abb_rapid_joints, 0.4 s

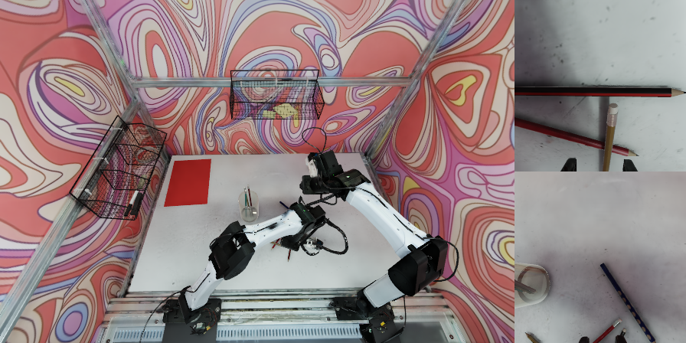R joints 25 94 89 -50 -4 21, 380 -112 227, 50 31 -81, 16 -95 -26, 15. L joints -61 127 107 -73 -7 47, 224 -50 62, 8 10 -99, -95 30 -5, 26. Camera -84 69 904, 62 0 -78, -1 -100 -1
T_ROB_R: MoveAbsJ [25.2,93.8,89.3,-50.3,-3.8,21.0], vmax, fine, tool0;
T_ROB_R: g_MoveTo 15.5;
T_ROB_L: MoveAbsJ [-61.5,126.5,107.2,-72.6,-7.1,47.4], vmax, fine, tool0;
T_ROB_L: g_MoveTo 25.8;

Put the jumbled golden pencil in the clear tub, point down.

T_ROB_R: MoveAbsJ [24.2,95.2,92.9,-56.0,-3.7,22.4], vmax, fine, tool0;
T_ROB_R: g_MoveTo 15.0;
T_ROB_L: MoveAbsJ [-61.8,131.9,113.1,-78.7,-8.0,49.3], vmax, fine, tool0;
T_ROB_L: g_MoveTo 25.7;
